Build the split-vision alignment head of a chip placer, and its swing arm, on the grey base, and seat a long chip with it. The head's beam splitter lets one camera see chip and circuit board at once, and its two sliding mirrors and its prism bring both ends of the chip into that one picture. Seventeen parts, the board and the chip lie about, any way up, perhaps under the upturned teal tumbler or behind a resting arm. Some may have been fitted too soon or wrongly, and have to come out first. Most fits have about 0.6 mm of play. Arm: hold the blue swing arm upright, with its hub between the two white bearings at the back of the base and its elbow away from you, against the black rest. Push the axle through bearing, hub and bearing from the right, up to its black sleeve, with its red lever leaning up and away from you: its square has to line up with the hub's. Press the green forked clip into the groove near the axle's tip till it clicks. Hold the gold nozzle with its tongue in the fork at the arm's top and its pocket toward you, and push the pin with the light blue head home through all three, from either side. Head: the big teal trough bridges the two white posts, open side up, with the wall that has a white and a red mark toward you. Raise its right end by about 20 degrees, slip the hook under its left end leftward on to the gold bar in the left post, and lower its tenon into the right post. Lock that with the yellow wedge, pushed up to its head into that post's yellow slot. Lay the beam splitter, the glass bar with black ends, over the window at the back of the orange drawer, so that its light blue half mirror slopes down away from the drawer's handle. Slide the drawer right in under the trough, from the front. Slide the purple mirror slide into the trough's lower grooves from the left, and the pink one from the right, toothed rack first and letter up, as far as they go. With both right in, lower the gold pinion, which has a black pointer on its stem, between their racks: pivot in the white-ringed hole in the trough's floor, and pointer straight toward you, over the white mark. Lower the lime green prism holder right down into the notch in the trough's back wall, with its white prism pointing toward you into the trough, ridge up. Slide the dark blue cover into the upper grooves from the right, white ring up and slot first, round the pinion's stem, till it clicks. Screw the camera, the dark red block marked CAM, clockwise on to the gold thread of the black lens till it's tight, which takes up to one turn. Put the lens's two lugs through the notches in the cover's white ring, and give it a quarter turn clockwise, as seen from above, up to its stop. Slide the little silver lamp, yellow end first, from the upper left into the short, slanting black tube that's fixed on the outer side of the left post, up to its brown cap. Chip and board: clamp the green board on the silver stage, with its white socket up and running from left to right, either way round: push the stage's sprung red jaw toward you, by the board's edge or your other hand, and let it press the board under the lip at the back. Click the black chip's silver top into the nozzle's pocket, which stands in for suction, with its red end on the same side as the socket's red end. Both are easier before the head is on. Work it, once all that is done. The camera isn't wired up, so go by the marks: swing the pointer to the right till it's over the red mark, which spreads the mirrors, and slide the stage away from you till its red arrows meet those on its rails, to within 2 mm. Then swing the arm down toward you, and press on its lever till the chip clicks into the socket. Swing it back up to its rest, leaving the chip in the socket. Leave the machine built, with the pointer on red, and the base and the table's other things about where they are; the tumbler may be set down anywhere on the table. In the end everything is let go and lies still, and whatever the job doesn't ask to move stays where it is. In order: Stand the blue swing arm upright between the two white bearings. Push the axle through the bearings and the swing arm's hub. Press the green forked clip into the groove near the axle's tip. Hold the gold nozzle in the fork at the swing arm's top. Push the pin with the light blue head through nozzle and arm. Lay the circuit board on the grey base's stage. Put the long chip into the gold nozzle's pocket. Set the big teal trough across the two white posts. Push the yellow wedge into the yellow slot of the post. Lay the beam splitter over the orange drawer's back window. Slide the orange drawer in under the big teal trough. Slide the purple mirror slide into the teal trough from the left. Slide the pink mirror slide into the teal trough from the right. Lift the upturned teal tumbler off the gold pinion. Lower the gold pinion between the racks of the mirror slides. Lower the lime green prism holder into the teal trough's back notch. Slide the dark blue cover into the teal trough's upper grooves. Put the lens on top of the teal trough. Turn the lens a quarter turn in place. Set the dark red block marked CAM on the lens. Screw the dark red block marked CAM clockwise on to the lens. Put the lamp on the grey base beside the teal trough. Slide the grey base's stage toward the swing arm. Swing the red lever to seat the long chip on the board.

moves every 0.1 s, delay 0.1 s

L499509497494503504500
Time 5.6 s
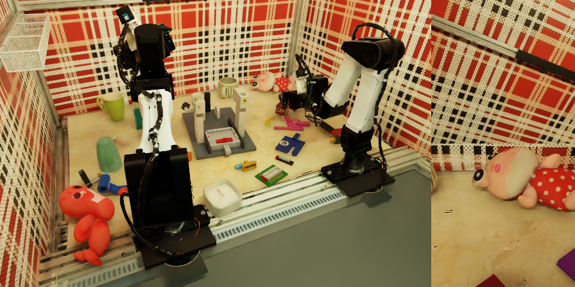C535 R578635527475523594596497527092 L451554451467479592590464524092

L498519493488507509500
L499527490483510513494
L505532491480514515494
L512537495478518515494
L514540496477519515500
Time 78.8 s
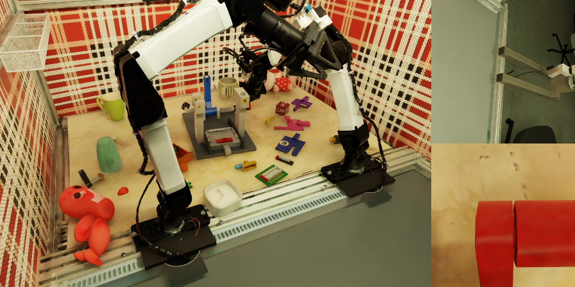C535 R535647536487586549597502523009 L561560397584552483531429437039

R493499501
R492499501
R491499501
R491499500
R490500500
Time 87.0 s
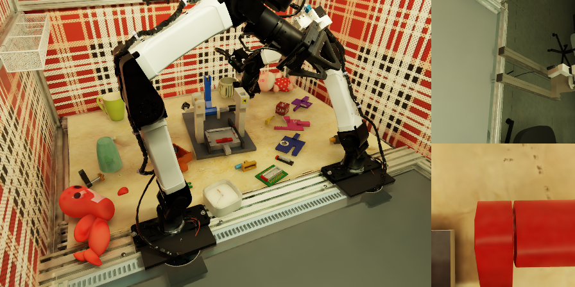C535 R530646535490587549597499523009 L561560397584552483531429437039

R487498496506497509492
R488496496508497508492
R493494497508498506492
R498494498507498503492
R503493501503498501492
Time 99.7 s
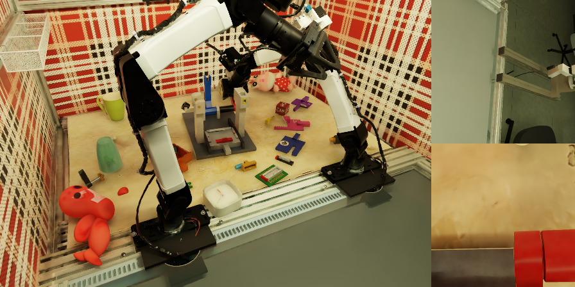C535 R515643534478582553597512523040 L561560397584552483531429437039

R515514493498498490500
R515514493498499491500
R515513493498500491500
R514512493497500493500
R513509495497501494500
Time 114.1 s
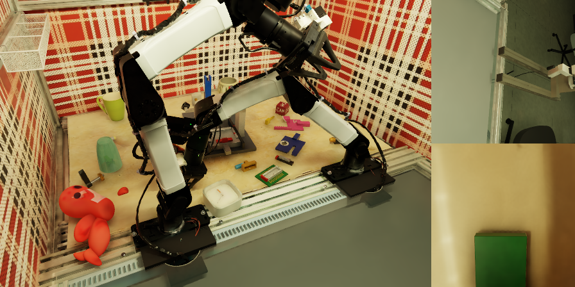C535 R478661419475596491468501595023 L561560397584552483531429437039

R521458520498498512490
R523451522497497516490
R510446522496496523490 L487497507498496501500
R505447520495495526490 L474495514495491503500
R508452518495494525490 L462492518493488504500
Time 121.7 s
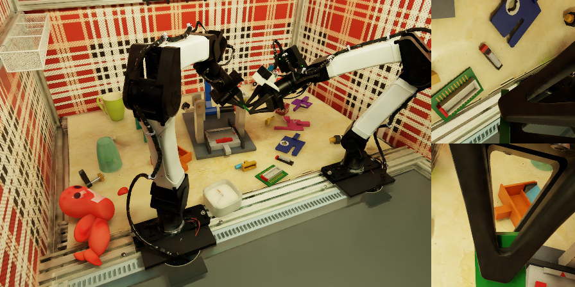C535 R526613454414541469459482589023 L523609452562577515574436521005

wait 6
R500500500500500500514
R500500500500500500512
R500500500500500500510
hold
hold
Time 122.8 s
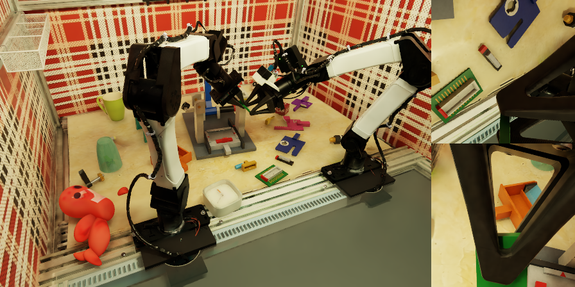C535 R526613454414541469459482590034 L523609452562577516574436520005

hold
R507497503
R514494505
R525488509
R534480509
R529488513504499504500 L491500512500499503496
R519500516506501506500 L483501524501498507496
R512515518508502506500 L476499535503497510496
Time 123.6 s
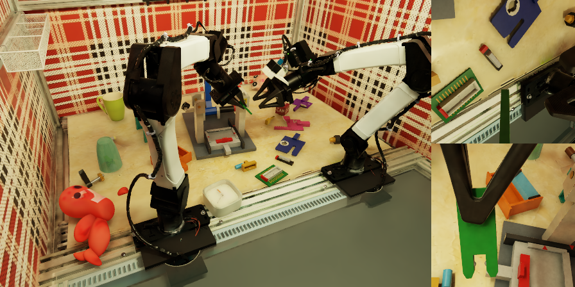C535 R534610462413542475465481592034 L523610453562577515575437521005

R507514512506501505500 L478495528505498509496
R506512517508502507500 L476494527506498510496
R506511522510503509500 L474495528505499512496
R508517527511505509500 L470496535505498513496
R509519529512506509500 L467498538504498514496
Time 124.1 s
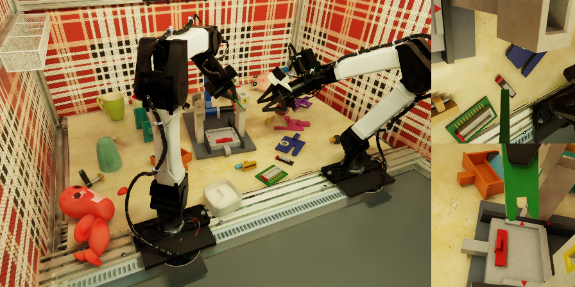C535 R540620471409540487475474593034 L516610468552583520580444522005

R508516530514506511500 L466499536503498515496
R508513530514506511500 L467498534503498515496
R506512532515506511500 L466498534503499516496
R504511533516506512500 L465499534502499516496
R503511533516506511500 L465499533502499516496
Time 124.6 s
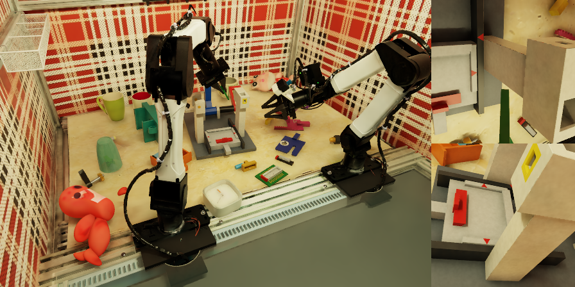C535 R544631483406534502489463592034 L506610484539589525587455522005

R496509532517506511500 L464502532501499516496
R488504533518507512500 L464504531500499517496
R484503532518507512500 L465504530500499517496
R476499532518510512500 L465513527499498517496
R468494529519511512500 L466520523497498517496
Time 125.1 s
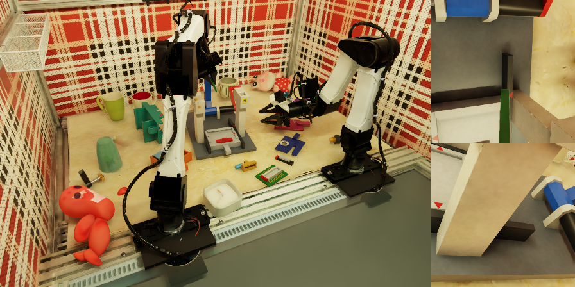C535 R543642493405528513498454589034 L498611498526592529592467522005

R464489527518511512500 L467524521497498517496
R475482525516510511500 L472531517498499517496
R488478521512508509500 L477537510497500517496
R497479514509506507500 L481537508498500517496
R498486509505504505500 L485531512501500515496
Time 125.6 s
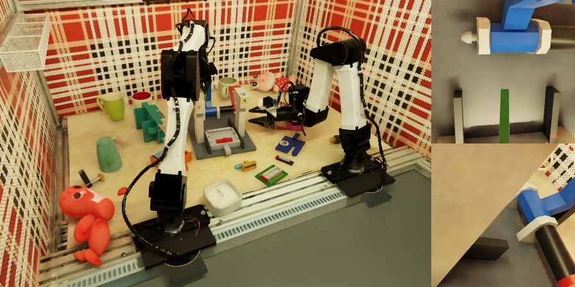C535 R533643499405518524509442581034 L490625505509597523596485524005

R498490506504503503500 L486527513502500514496
R499493505502502502500 L489525512502500512496
R499495504 L490522510502500511496
R499497502 L490518509501500509496
R499498501 L490514508501500508496
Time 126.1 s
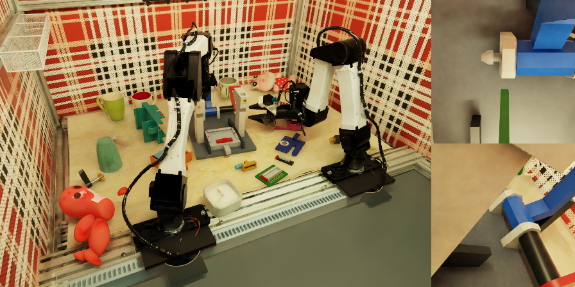C535 R533641501405515526512440579034 L489633508500597524597494524005

L490511508501500506496
L490510507501499505496
L490511506500499505496
L489513505500499505496
L489512504499499505496
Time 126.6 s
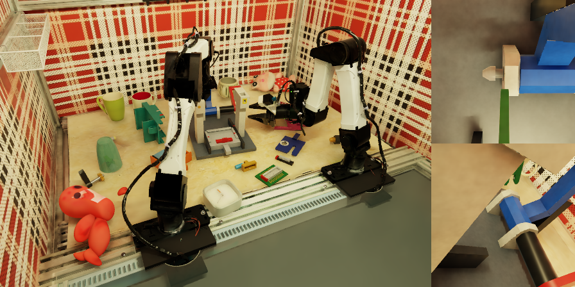C535 R533640501405515526513440579034 L488637510498597526597496524005

L490509503499499504496
L491505502500500504496
L492503502500500504496
L492502502500500504496
L492502501500500504496
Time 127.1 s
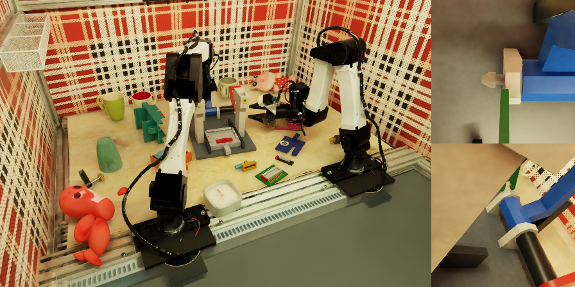C535 R533640501405515526513440579034 L488639510497597525597497524005

L493502501500500503496
L494501501
L495501500
L496501500
L498500500
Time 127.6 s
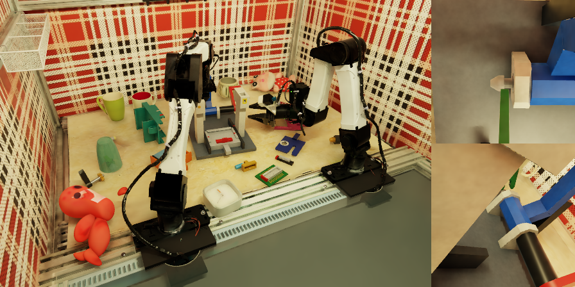C535 R533640501405515526513440579034 L486639511494597525597500523005

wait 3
L505501500
L509502501
L510503502
L510503503
L508500503
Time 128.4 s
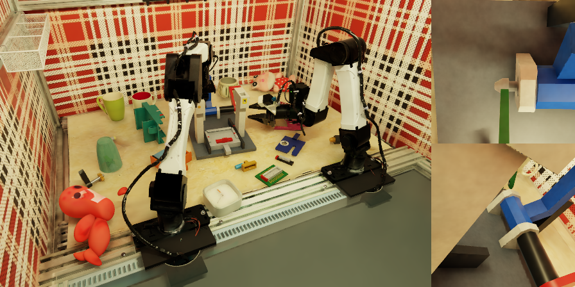C535 R533640501405515526513440579034 L486641511494597524597500523005

L507496503
L506494502
L506494502
L505495503
L505496503
L505497502
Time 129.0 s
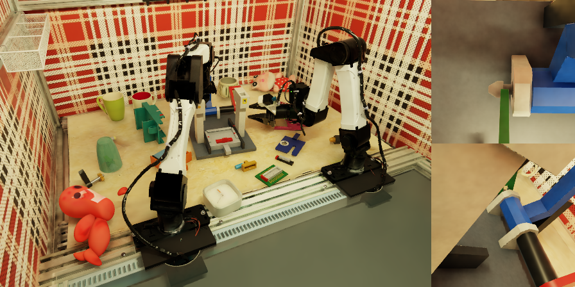C535 R533640501405515526513440579034 L487641512494597525597500523005

L504499501
L502500502501499500496
L500500502
L500499502
L500500502
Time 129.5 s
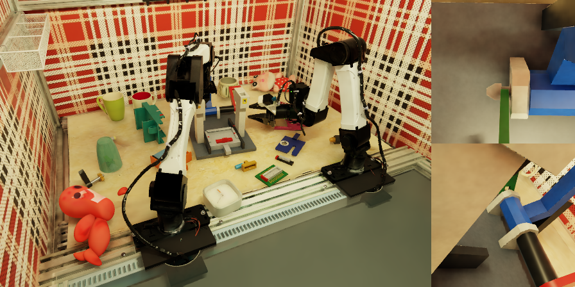C535 R533640501405515526513440579034 L487641512494597525597500524005

hold
L500501501
L500501502
L500502502
L501503501
L501502502
L501501502
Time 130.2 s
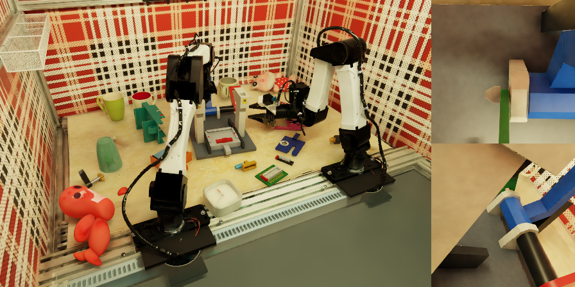C535 R533640501405515526513440579034 L487642512494596526597500524005

L501502502
L502502502
L501502502
L501501502
L501501503
L501502503
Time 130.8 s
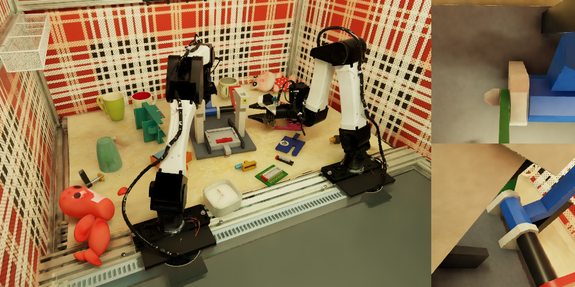C535 R533640501405515526513440579034 L487643513494597525597500524005

L501502503
L500503503
L500503503
L500503503
L500504503
L500503502
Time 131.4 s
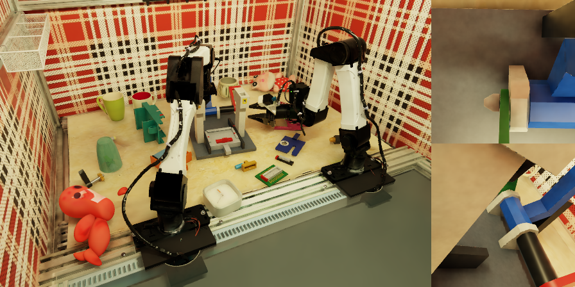C535 R533640501405515526513440579034 L487643513493596526597500524005

L500502502
hold
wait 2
L499505502499499500496
L499508504
L498510505
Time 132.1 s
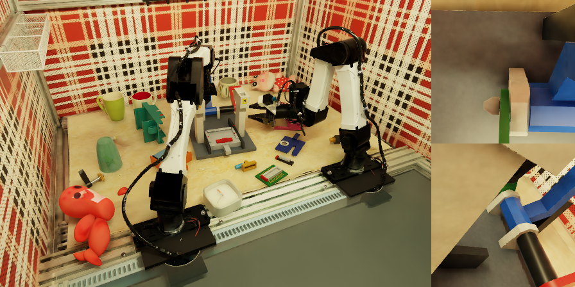C535 R533640501405515526513440579034 L487644514493596526597501524005

L498511505
L497512505
L497511503
L496513504500499500496
L496514504
L496514504
L496514504
L496514504
L496514504
L496513504
L496513504
L496513504
L496513504
L496513504
L496513504
L496513504
L496513504
L496514504
L502503501500500500496
L507493498500502500496
L507494498
L507494498
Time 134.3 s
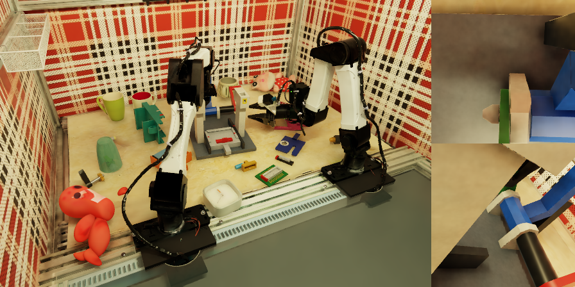C535 R533640501405515526513440579034 L487645514493597525597501524005

L505494498
L505494498
L505494498
L505494498
L501496499500500500496
L499499500
L497501501500499500496
L497502501
L498501501500499500517
L500501501500499500517
L500501500500499500514
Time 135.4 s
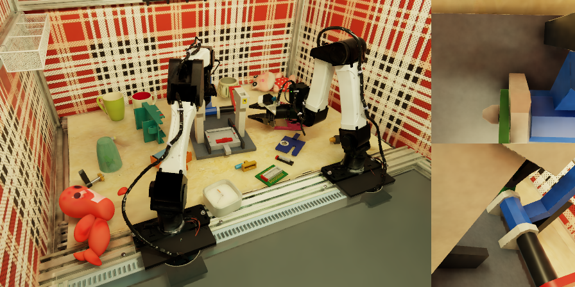C535 R533640501405515526513440579034 L487646515493597525597501524020

hold
L499498500
L500498500
hold
hold
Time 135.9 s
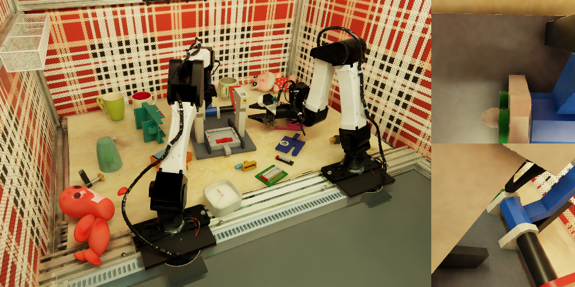C535 R533640501405515526513440579034 L487646515493597525597501524020

L499498500
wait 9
R512489492496506500505 L503485495500501499500
R523479484491512500505 L506471491
R530473475486517500509 L504465490503501492500
R530477475483519499506 L501463490505500486500
